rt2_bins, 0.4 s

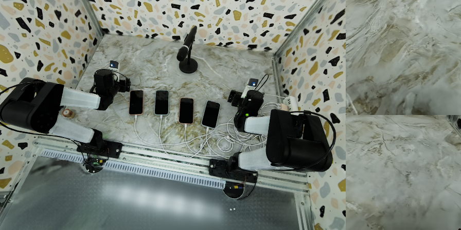R 370 -340 71, 90 -18 -40, -16 -98 8, 90. L 362 309 64, 87 13 -48, 7 -99 -14, 90. Camera -98 -57 701, 42 7 -91, 17 -99 0

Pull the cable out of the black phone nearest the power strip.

0 124 134 130 131 145 127 0 118 103 132 123 135 125 168
